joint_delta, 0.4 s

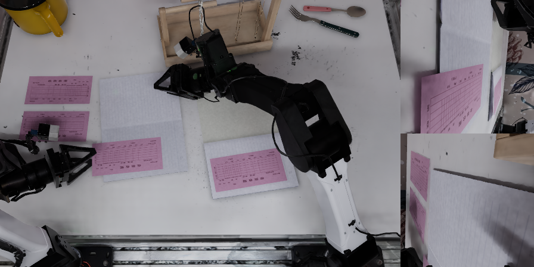R joints 32 138 95 -1 -42 44, 429 95 36, 8 85 -51, 17 -52 -84, 49. L joints 34 103 33 -38 70 24, 237 273 39, 43 -83 -35, 9 -35 93, 66. Camera -4 -1 852, 35 1 -94, 0 -100 -1

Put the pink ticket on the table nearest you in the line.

R502511491466524498501 L494500496524491491501
